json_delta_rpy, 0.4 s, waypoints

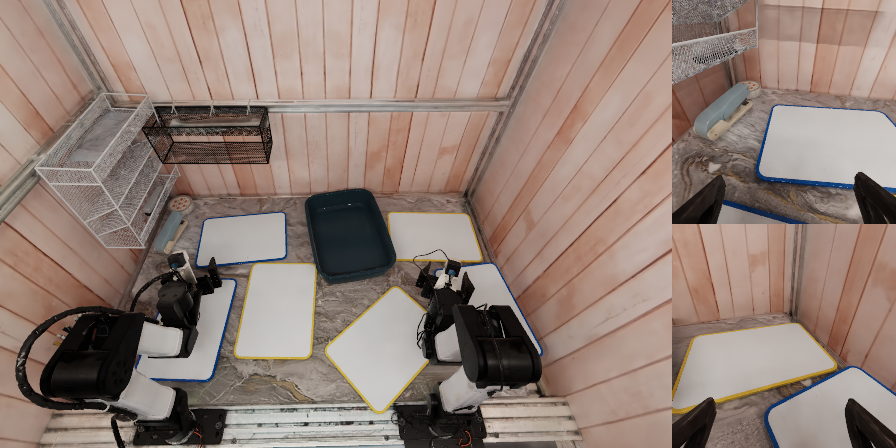R 345 -375 111, 91 -39 -13, -39 -92 2, 94. L 377 333 114, 97 16 -18, 18 -98 5, 94. Camera -114 -60 881, 64 -1 -77, -2 -100 0

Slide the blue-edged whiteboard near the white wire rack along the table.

{"left": {"position": {"x": 16.3, "y": -16.1, "z": -12.0}, "rotation": {"roll": -18.0, "pitch": 2.8, "yaw": 2.0}, "grip": 0.69}}
